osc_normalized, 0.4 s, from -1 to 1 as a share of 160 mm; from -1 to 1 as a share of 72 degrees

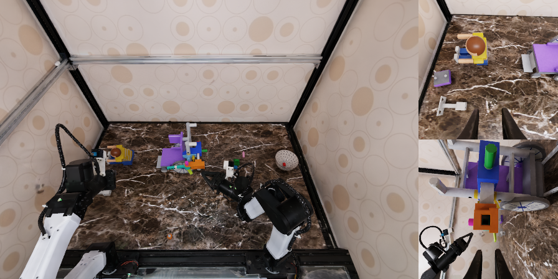R 309 -46 143, 57 82 -3, 7 -8 -99, 16. L 276 324 209, 75 4 -66, 6 -100 0, 27. Camera -109 -58 888, 64 -1 -77, 0 -100 1

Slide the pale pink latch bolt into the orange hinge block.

[0.107, -0.525, -0.126, -0.340, -0.064, -0.161, 0.49, 0.000, 0.000, 0.000, 0.000, 0.000, 0.000, 0.44]
